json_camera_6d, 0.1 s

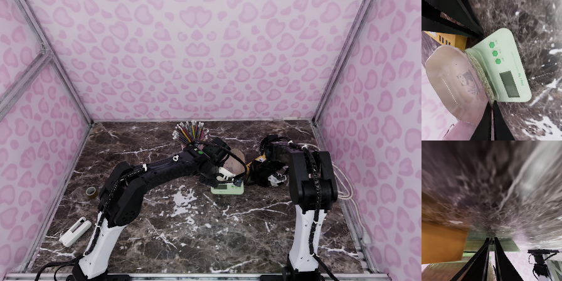R 156 172 988, -46 56 69, -1 77 -63, 9. L 26 142 952, 26 34 90, -38 90 -23, 5. Camera 886, -2 -64 -76
{"right": {"position": [0.156, 0.172, 0.988], "rotation": [0.886, 0.302, 0.353, -0.012, 0.774, -0.633], "gripper": 0.009}, "left": {"position": [0.026, 0.142, 0.952], "rotation": [0.888, 0.279, -0.364, -0.377, 0.896, -0.233], "gripper": 0.005}}

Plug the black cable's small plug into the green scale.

{"right": {"position": [0.161, 0.173, 0.987], "rotation": [0.881, 0.314, 0.355, -0.016, 0.768, -0.641], "gripper": 0.000}, "left": {"position": [0.026, 0.142, 0.952], "rotation": [0.889, 0.277, -0.363, -0.375, 0.898, -0.232], "gripper": 0.000}}
